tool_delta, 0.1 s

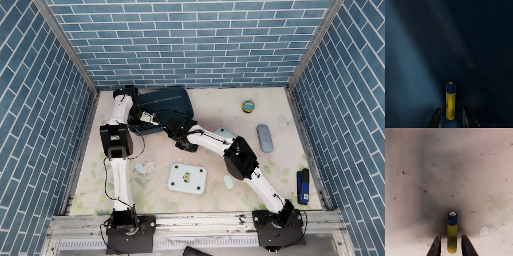R -28 960 463, 8 97 23, 95 0 -31, 19. L -265 950 583, 22 97 -5, -22 0 -98, 20. Camera 980, -1 86 51, 100 1 0

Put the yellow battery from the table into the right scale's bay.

R502501502500500501487 L500499508500501500499
